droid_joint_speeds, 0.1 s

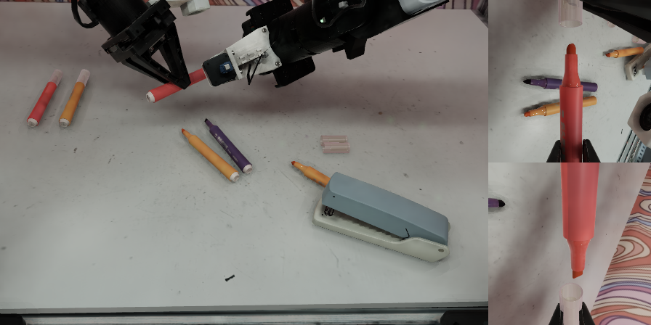R joints 36 102 56 6 -2 -92, 378 -17 94, 60 49 -64, 49 41 77, 14. L joints -20 112 85 -61 39 23, 312 76 100, -20 -59 -78, -63 -53 57, 14. Camera -142 9 411, 70 -4 -71, -2 -100 3

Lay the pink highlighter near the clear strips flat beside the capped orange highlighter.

[0.00, 0.00, 0.00, 0.00, 0.00, 0.00, 1.00, 0.00, 0.00, 0.00, 0.00, 0.00, 0.00, 1.00]
